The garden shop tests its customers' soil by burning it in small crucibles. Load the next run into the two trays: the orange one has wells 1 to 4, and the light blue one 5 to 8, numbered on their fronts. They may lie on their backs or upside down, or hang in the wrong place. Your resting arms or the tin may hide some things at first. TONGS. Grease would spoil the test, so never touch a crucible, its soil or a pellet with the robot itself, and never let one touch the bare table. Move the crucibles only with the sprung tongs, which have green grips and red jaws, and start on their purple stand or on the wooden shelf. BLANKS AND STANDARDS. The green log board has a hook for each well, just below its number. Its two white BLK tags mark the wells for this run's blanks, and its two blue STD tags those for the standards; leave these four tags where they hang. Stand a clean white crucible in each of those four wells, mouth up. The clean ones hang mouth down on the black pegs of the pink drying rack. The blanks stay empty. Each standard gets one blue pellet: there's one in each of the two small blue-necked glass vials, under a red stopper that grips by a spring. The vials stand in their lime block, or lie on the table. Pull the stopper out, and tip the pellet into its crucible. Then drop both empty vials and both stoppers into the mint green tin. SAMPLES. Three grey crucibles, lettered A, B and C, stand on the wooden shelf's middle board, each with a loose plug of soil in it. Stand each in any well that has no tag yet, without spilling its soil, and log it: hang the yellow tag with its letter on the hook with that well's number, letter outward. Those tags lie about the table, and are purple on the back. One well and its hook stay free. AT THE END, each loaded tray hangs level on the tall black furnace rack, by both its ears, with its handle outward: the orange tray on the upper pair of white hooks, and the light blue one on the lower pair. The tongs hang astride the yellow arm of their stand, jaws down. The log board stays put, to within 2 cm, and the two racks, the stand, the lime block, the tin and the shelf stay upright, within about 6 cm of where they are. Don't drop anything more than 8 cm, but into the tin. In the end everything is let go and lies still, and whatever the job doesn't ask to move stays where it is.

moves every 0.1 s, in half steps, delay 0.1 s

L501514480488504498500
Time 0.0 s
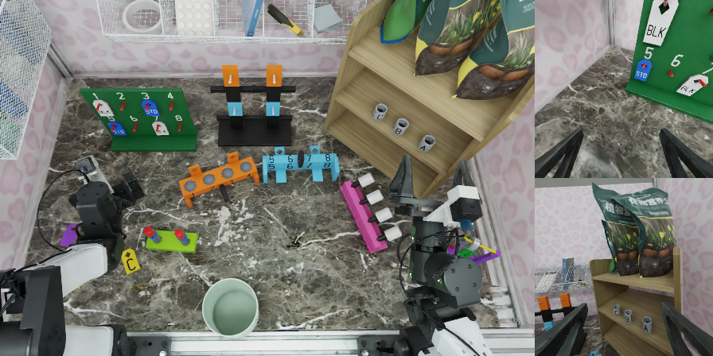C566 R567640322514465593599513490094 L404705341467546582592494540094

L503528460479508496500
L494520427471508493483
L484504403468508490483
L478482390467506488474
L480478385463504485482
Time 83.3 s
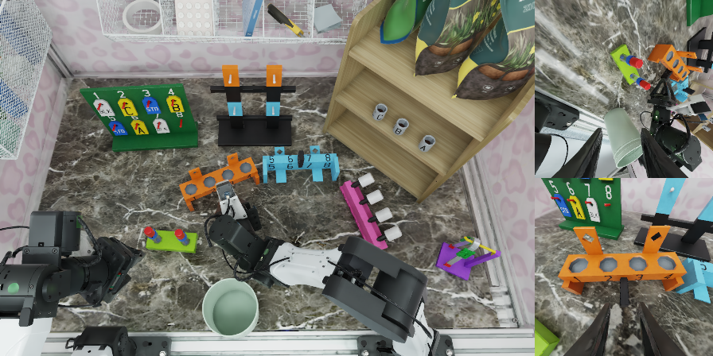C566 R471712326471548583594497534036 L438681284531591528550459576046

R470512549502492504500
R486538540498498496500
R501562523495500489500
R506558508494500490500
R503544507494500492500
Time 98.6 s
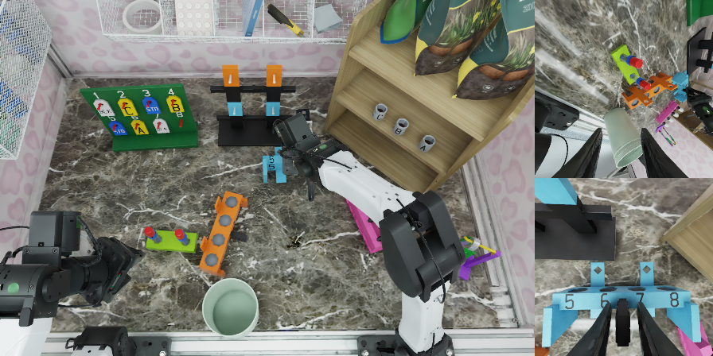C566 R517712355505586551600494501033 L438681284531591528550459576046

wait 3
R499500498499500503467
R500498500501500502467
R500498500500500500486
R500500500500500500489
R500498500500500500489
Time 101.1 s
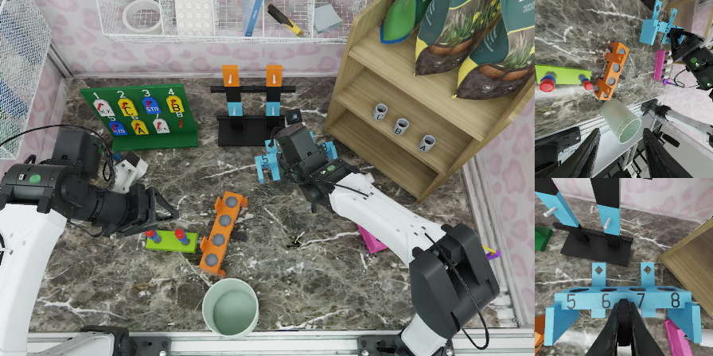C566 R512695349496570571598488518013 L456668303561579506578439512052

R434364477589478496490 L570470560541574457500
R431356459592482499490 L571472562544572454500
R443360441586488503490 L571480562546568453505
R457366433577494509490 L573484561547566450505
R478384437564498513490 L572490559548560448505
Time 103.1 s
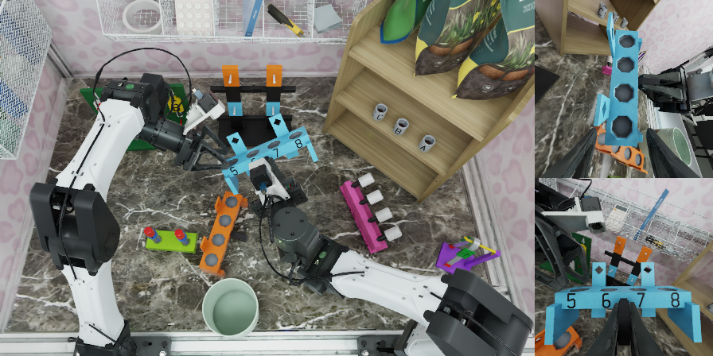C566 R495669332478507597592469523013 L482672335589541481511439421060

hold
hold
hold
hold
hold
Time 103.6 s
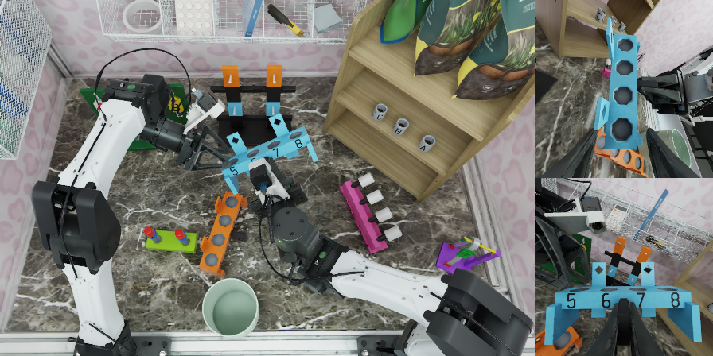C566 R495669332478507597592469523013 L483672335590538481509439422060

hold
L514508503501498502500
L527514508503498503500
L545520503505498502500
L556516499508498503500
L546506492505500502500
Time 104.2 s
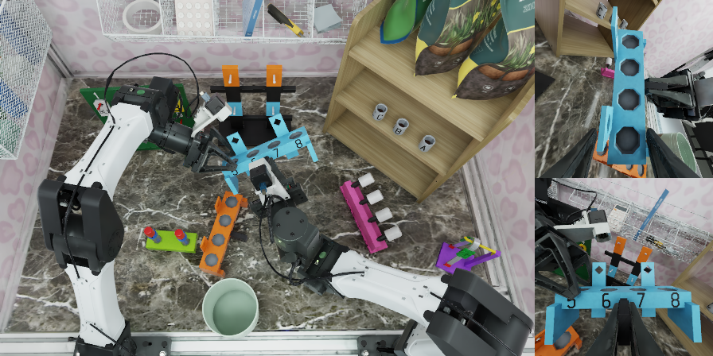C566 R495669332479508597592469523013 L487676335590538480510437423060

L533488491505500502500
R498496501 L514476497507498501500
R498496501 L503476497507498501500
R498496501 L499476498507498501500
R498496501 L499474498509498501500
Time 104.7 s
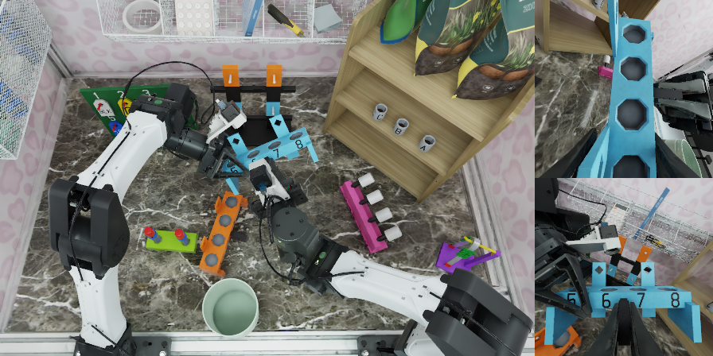C566 R496670332479508597592469523013 L492679333590538478509436424060

L499474498509498501500
L499476498509498501500
L499478498507498501500
L499488498
hold
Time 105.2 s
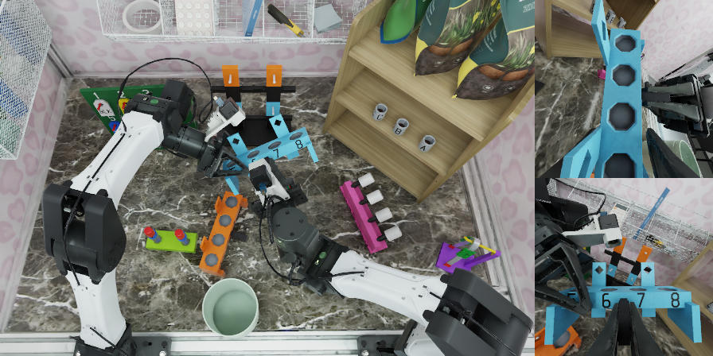C566 R496670332479508597592469523013 L492676333590538480509438422060

L500510500
L500510500
L500506500
L500504500
hold
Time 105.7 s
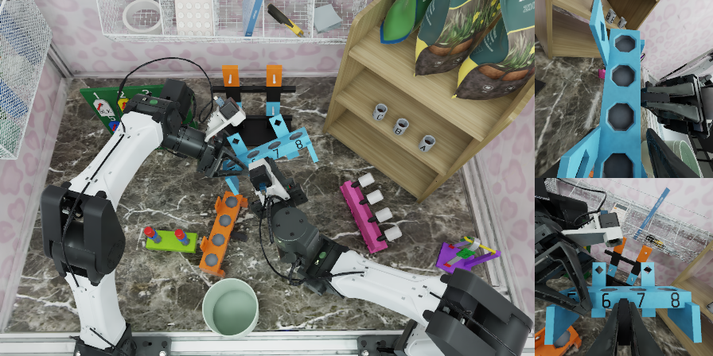C566 R496670332479508597592469523013 L492675333590539481510439422060

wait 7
L503500507
L505498513
L503498514
L503500512
L500506506
L500506506
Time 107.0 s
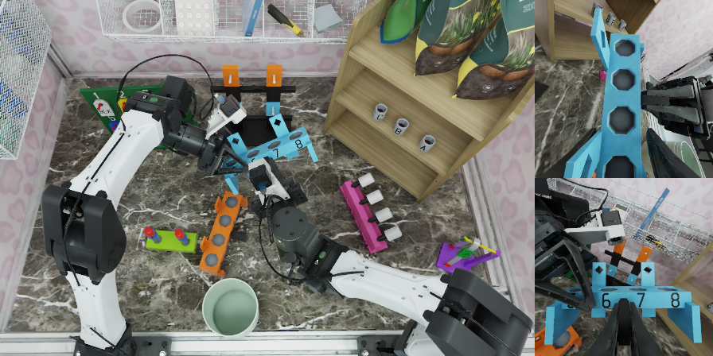C566 R495670332479508597592469523013 L493675334590540481510440421060

L500506506
L502506504
hold
hold
hold
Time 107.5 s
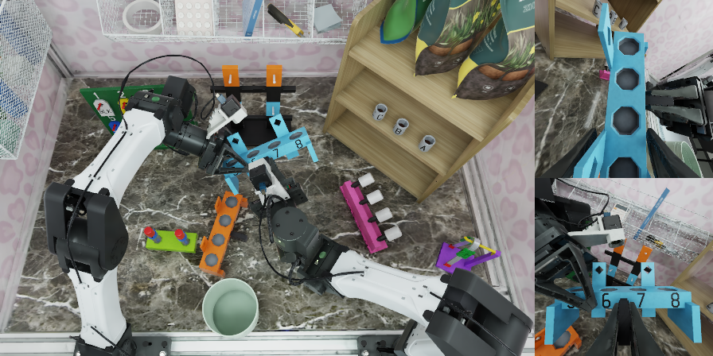C566 R495669332479508597592469523013 L493676334590540480510438422060

L500498500500500500460
L501498502500500500460
L499500503500500500460
L499500503502500499460
L499500503502500499460
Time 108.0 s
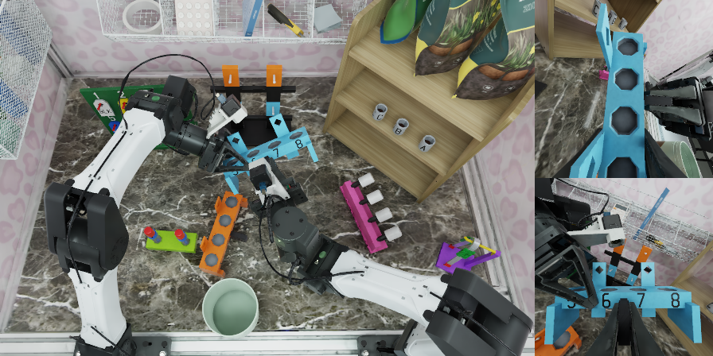C566 R496669332479508597592469523013 L493675334590540480510438422046

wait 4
R499500498500500500514
R499500498500500500514
R500500500500500500512
hold
hold
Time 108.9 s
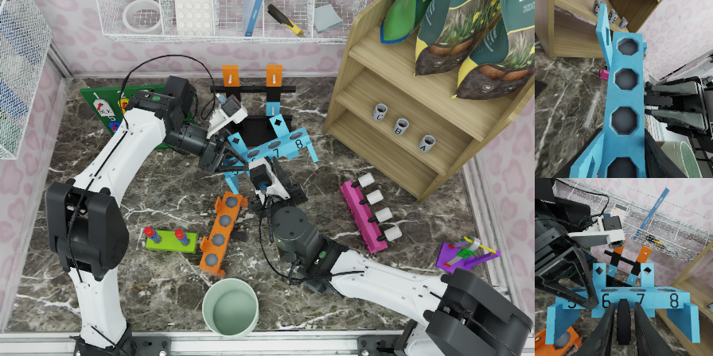C566 R496669332479508597592469523025 L493676334590540480510438422046

hold
R508504488499502498500
R518508475497504497500
R525510446496504495500
R533522423492506492500
R527524430492504492500
R520516449496502495500
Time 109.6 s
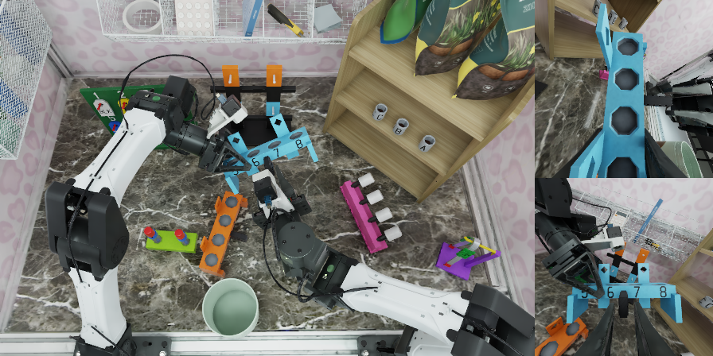C566 R497666325477506597593471524025 L493676335590540480510438422046

R517522478498504494500
R515530489497504493500
R512534497496504491500
R510530498497504493500
R508526499497504493500
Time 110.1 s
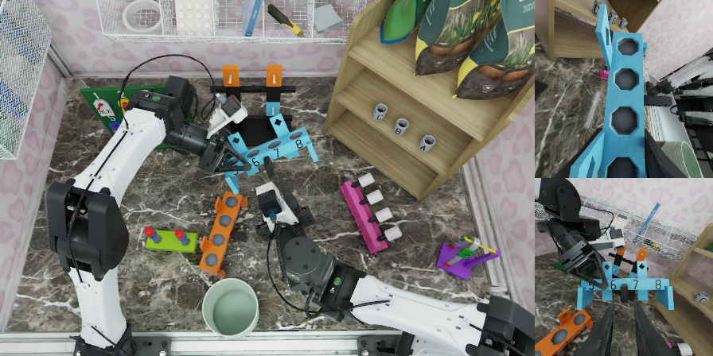C566 R498664319476506597593472524025 L493676335590540480510438422046

R508526499497504493500
R506524500497504493500
R504518498498502494500
R502514499
R500512500
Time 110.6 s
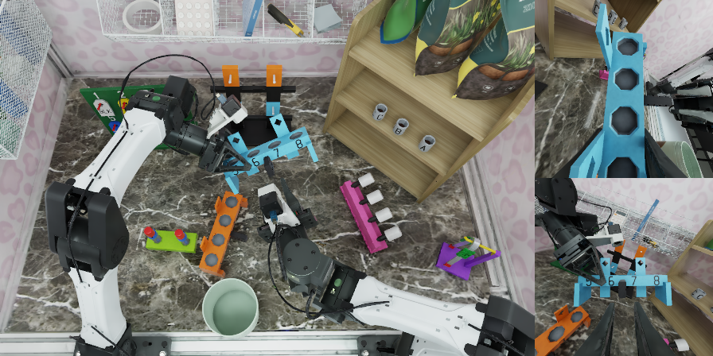C566 R499666319478507597593470523025 L493676335590540480510438422046

R498508501
R498504501
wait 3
R503504501497500499500
R507506501497500497500
R529512501494504492500
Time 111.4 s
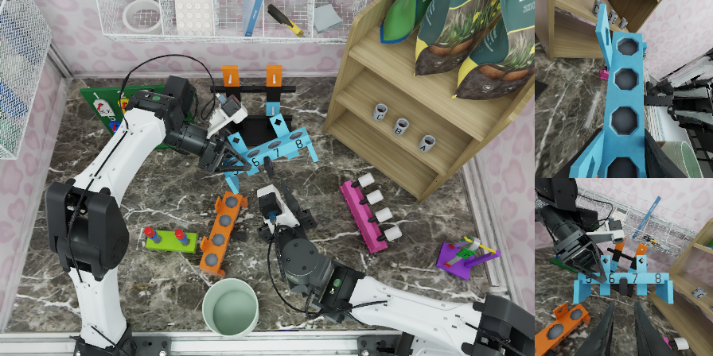C566 R499668319478508597592469523025 L493676335590540480510438422046

R553514502490508487500
R584514500488510486500
R608508499485514485500
R611514506481514484500
R605524513478510483500
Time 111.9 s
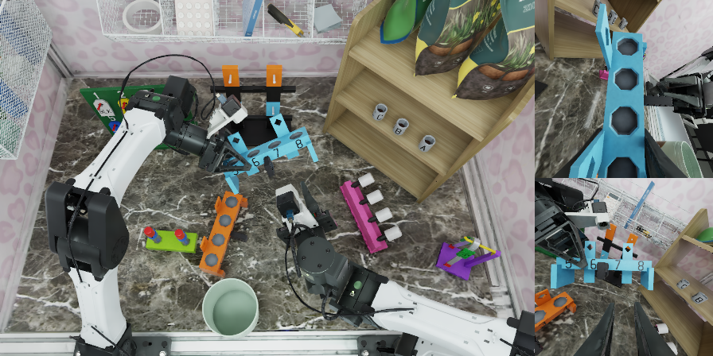C566 R512669319485514598591463519025 L493676335590540480510438422046

R604526531473514481500
R606522541471516482500
R618518540465520484500
R627508534464522487500
R636504515462524492500
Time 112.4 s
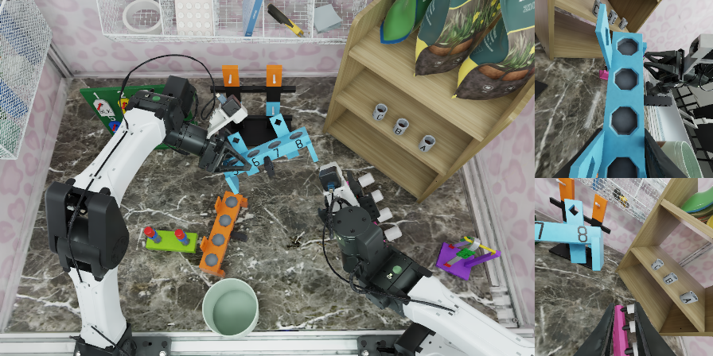C566 R534674326502528596589456512025 L493676335590540480510438422046

R638510499459524495500
R638512478458524498500
R634512464458526502500
R620506450462524507500
R607502445467524509500
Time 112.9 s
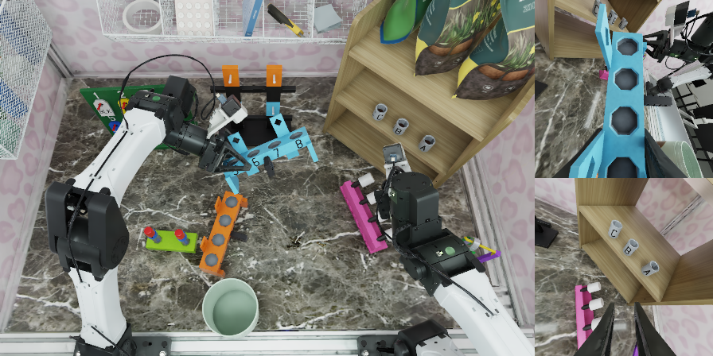C566 R568675328527551582589455498025 L493676335590540480510438422046

R581496445474518511500
R562492451480516510500
R541492464488512507500
R531492476495512504500
R517492484499506503500
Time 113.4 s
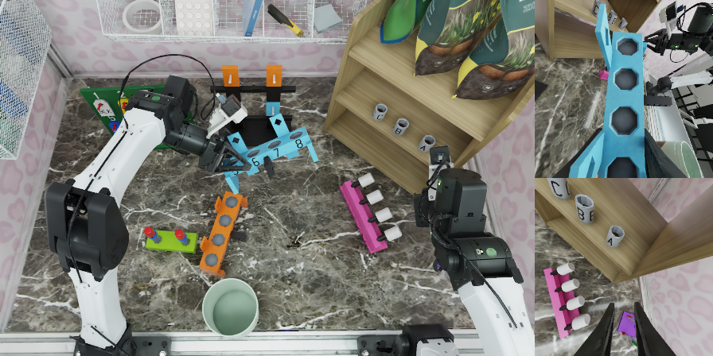C566 R585676320537563568590457490025 L493676335590540480510439422046

R510486492
R504486494
R503486497
R503484497
R503484497
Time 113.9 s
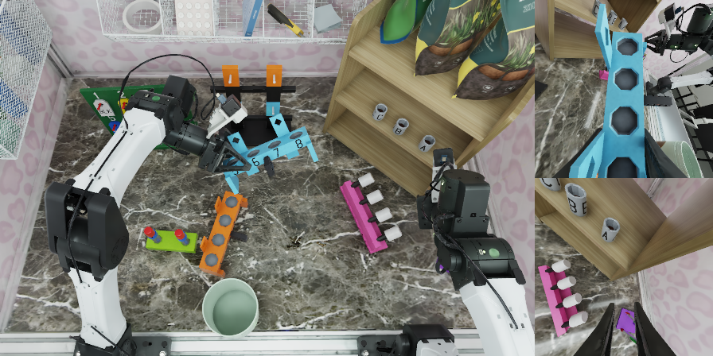C566 R586676319539564567590457489025 L493675335590540480510439422046

R501486497
R500486500
R498490501
R500496500
hold
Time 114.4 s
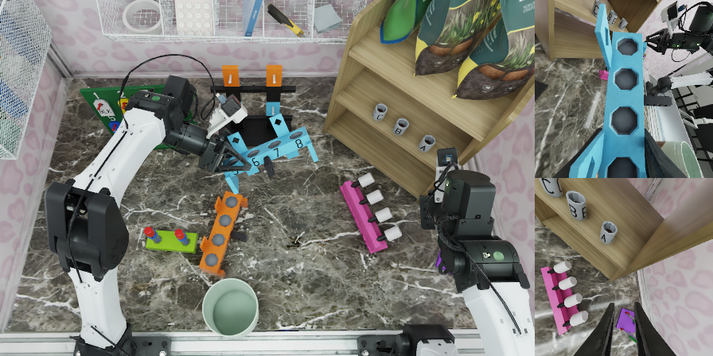C566 R586675318538563568590458488025 L493675335590540480510439422046

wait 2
R500500500 L508514510510498509490
R498500501 L515524520522496517490
L537534526536496530490
L559538528548498538490
L571550536554500542490
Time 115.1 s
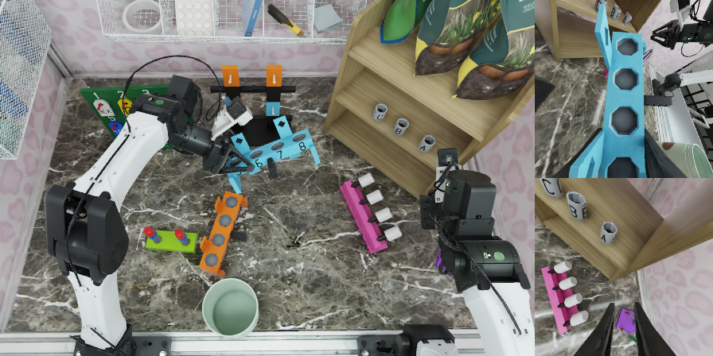C566 R586674318538563568590459488025 L496678335587548484514447416046

L568560545556500542490
L546578570555498538490
L529590590553498534490
L517610603551498533490
L512626608546498533490
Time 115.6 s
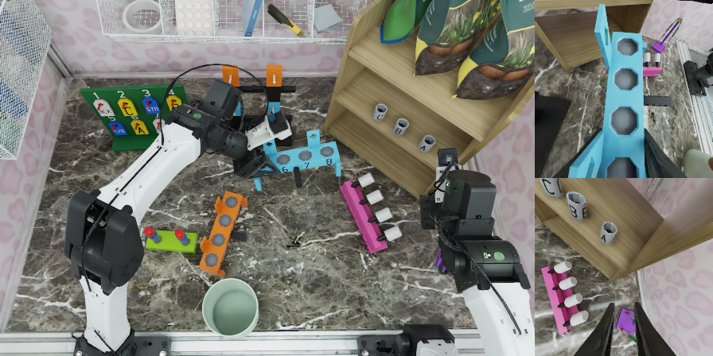C566 R586674318538563568590459488025 L508688339574567497516478404046

L508616594538498530490
L511596580533500523490
L514568550519500516490
L511552528507500512490
L509538518503498507490
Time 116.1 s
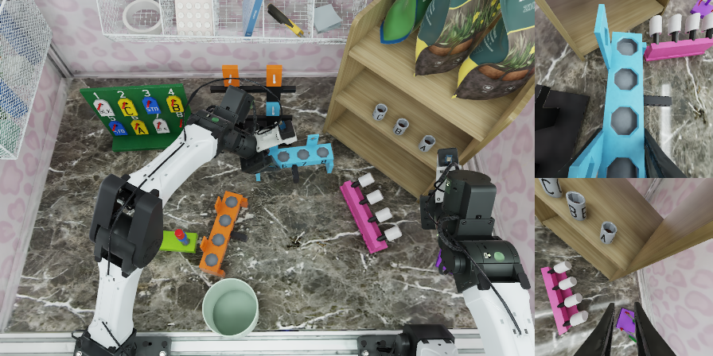C566 R586674318538563568590458488025 L508705350565576507517494402045

L506532515503498507490
L503532514500498506490
L503532514500498506490
L503532512500498506490
L503532512500498506490
L502528510500498506490
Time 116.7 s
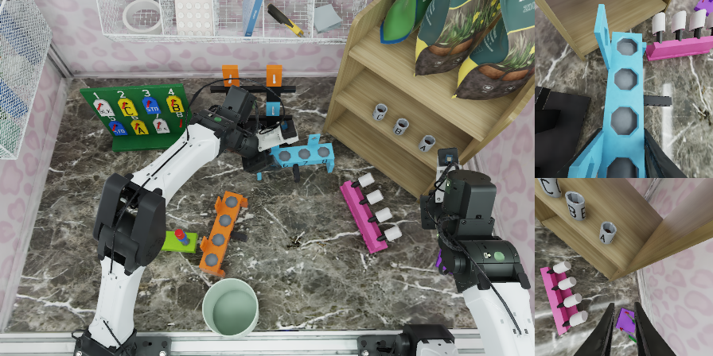C566 R586674318538563568590458488025 L509707351564577507517495402045

L503516507
L503502507
L502494506
L502494506
L501496502
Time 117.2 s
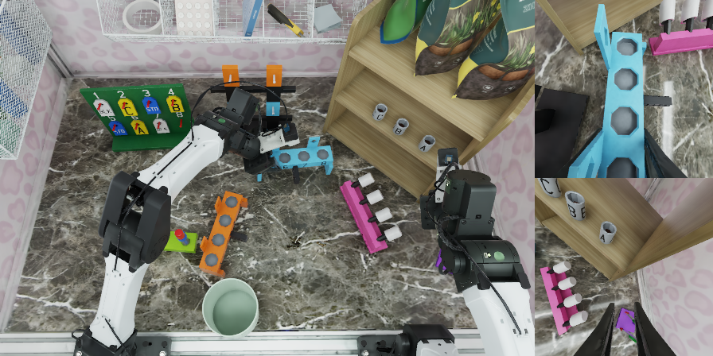C566 R586674318538563567590458488025 L509710352561579508518496402045

hold
hold
hold
hold
L497510499499496498490
L494522500497494497490
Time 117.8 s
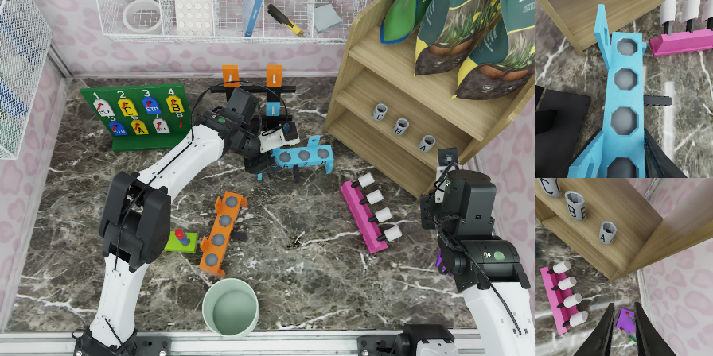C566 R586674318538563567590458488025 L509710352562578508518497402045

L493532499495494498490
L493532499495494498490
L496526500
L495526498497498499490
L494522496
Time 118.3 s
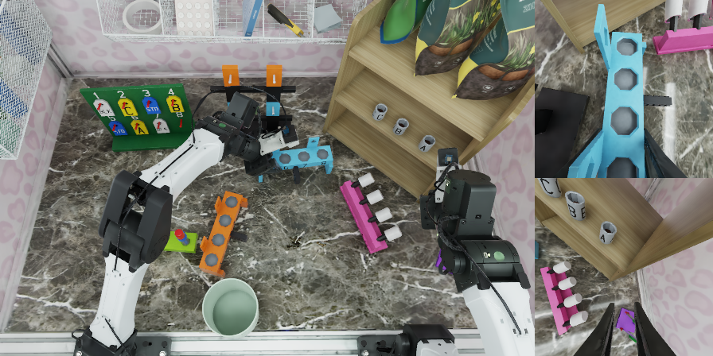C566 R586674318538563567590458488025 L509713352563577510519497402045

L494520496
L493518494494500502522
L493518494494500502522
L493518494494500502520
L493518494494500500500
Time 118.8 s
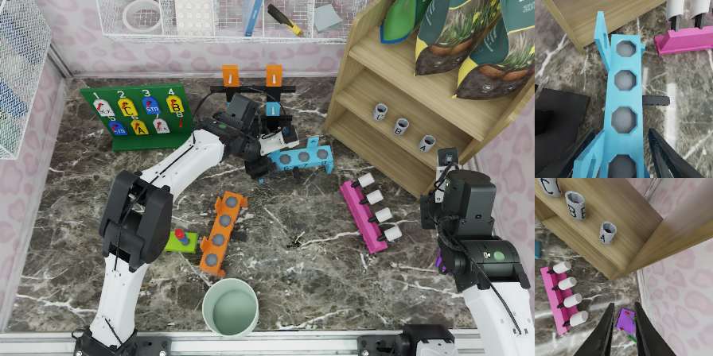C566 R586674318538563567590458488025 L509713353563577510519498402065

L495516493
L497512493
L497508493
L498504494
L498502496
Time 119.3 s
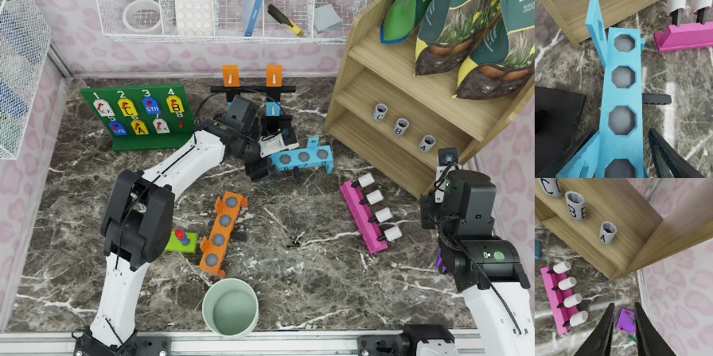C566 R586674318538563567590458488025 L509715352563577509519496402066

hold
hold
hold
R497514488486486497500 L487488490497500503500
R495526478470474495500 L475476482495502504500
R502528462451456492512 L458452476494504502500
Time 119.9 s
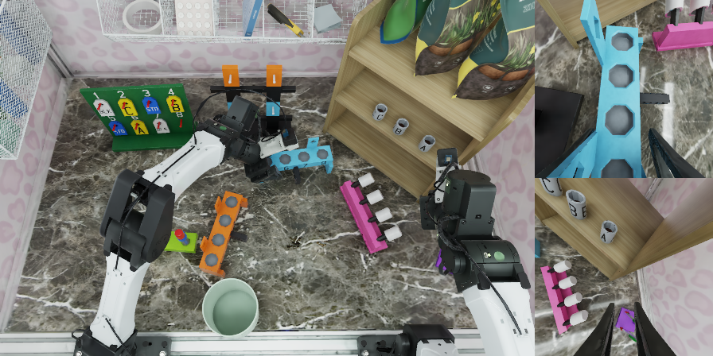C566 R586675318537564567590458490025 L509716351562578507519494402066

R511524448437444489512 L447422476497504497500
R520518438428436489517 L448398485
R522518433424430488511 L456388492508502494500
R523528430420428490515 L461398494514500497500
R526534427417428489509 L459412495515496500500
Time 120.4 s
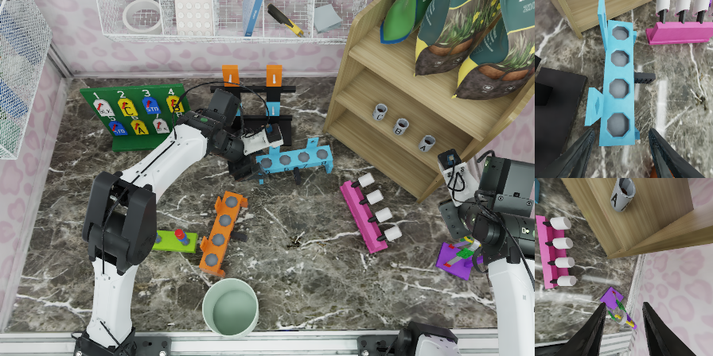C566 R594675309529582549584454529049 L499708349562578504520490402066

R532542426415430488505 L435410490517490504500
R540546425416432485500 L412400487521482509500
R543552426419436486500 L389388477525478509500
R543554426419440488500 L379380468528474510500
R532550437430448492500 L380388456528474510500
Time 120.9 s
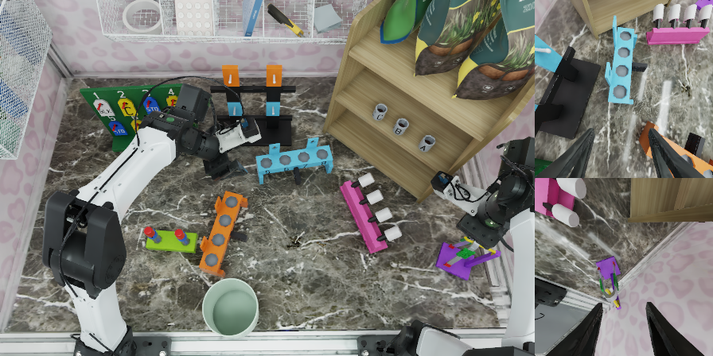C566 R602680300525595519564469571056 L487697346561579513527495404066

R524546447442458496500 L384402449527474513500
R513532462461470499500 L387424436525474513500
R504524472476480504500 L389436431523474514500
R497518473481488506500 L393450425523474514500
R496516474483492507500 L400456425523472514500
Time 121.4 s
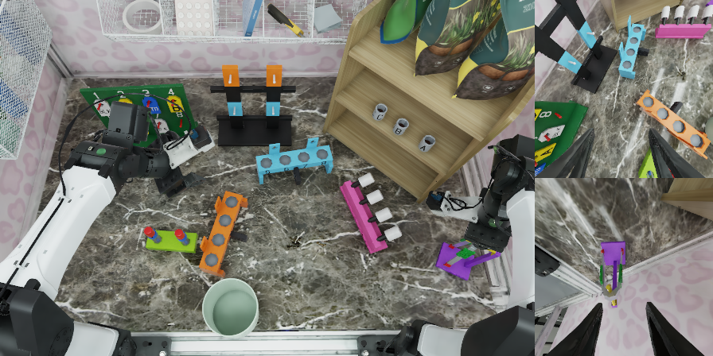C566 R609685295528596500544487589056 L463680333552578535545510411066

R496516474485494506500 L406470420521472515500
R496516474485496506500 L411478420521472515500
R496516474485496506500 L422490426519474514500
R496516474485498506500 L431498433516476513500
R494514474487498505500 L449502450514482512500
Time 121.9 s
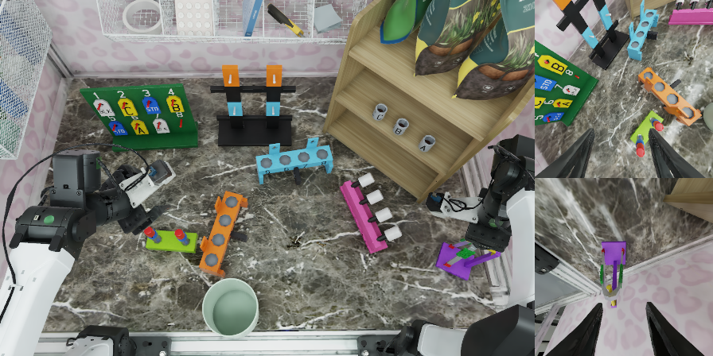C566 R609686294528596499542489590056 L446677316541575551558521422066

R493510479489498505500 L461502462513486510500
R497506486494500502500 L475496482509490507500
R497502493 L484492498509492505500
R498502496 L489490505508494503500
L490490506509496505500
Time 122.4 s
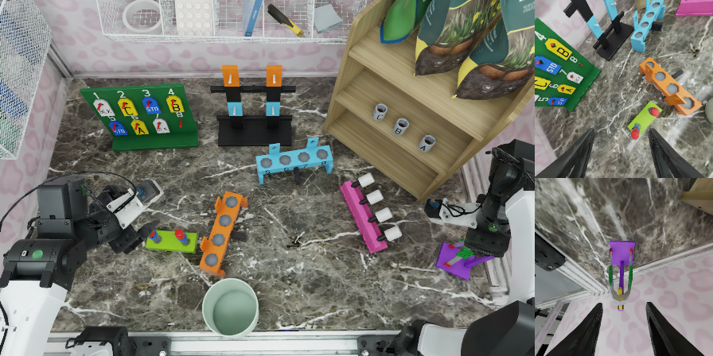C566 R608687291526596494541495591056 L442679310537574556563525426066

L490488506509496505500
L490484508509496505500
L490484508509496505500
L490484508509496505500
L490484508509496505500
L494484507508496503500
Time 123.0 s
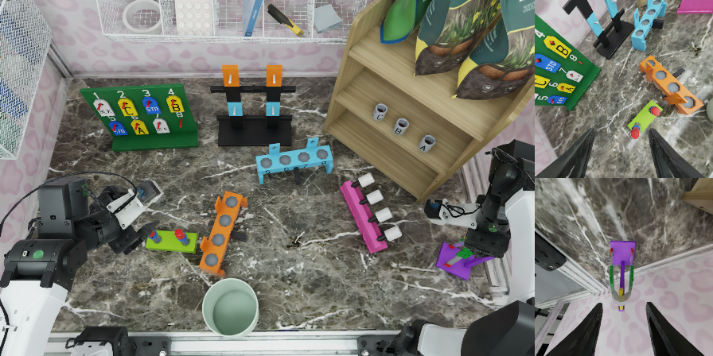C566 R608688291526596494541495591056 L441679310535575556563525426066

L495486504507498501500
L497490503
L499494503
hold
hold
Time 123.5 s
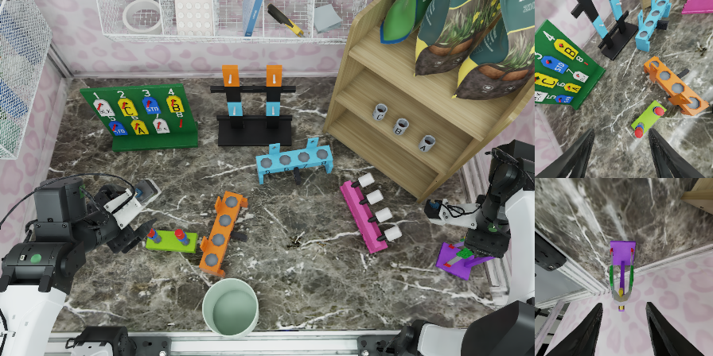C566 R608688291526596494541495591056 L440678311534573559563528428066

hold
R503506512506500498500
R505516522509502496500
R503532523509502496500
R500542522509502496500
R499548518508500499500
R499548518508500499500
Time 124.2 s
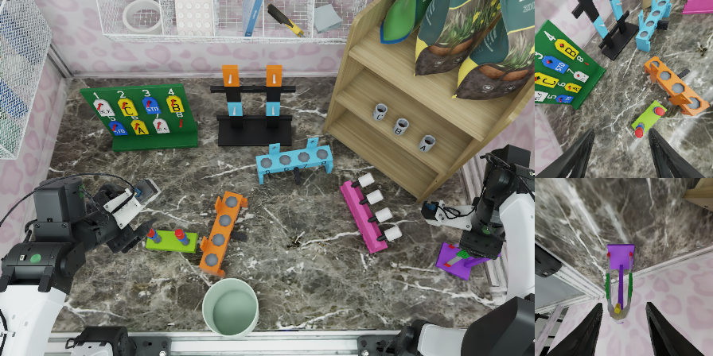C566 R608693292526596494543493590056 L440678311534573559564529428066

R501548519508498499500
R501550517506498500500
R498540505500498500500
R495528493494498502500
R496516495494498502500
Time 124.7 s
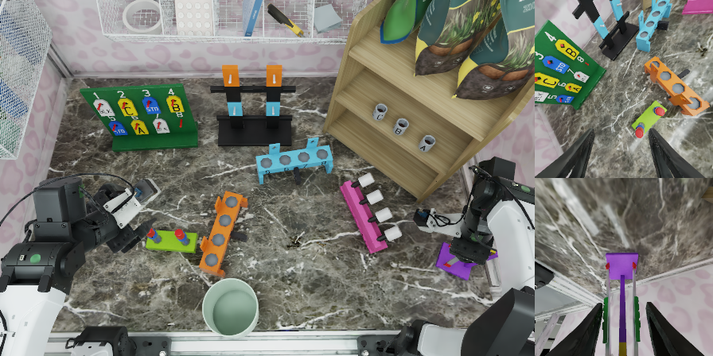C566 R608702291527596495543493590056 L440677311534573559564529428066

R497512499
R499508503
R499508503
R499508503
R499508503
R499508503
R499506503
